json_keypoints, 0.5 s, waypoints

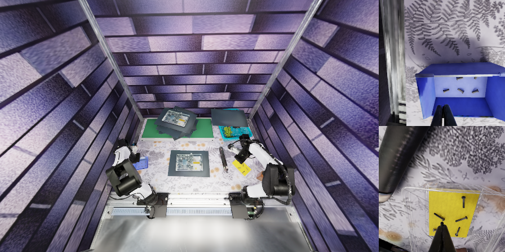R 239 -309 80, 0 1 -100, 65 -76 -1, 2. L 234 473 75, 9 10 -99, 13 -99 -9, 5. Camera -99 47 920, 63 1 -78, 0 -100 -2
{"right": {"points": [239.5, -310.0, 199.5, 231.8, -300.7, 79.6, 246.1, -317.3, 79.4]}, "left": {"points": [223.6, 460.7, 194.1, 236.1, 460.5, 74.1, 232.8, 485.2, 76.3]}}

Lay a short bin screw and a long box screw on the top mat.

{"right": {"points": [236.7, -310.2, 205.4, 230.0, -302.8, 85.4, 243.0, -317.9, 85.4]}, "left": {"points": [223.1, 459.9, 201.6, 236.0, 462.7, 81.9, 233.3, 482.5, 83.8]}}
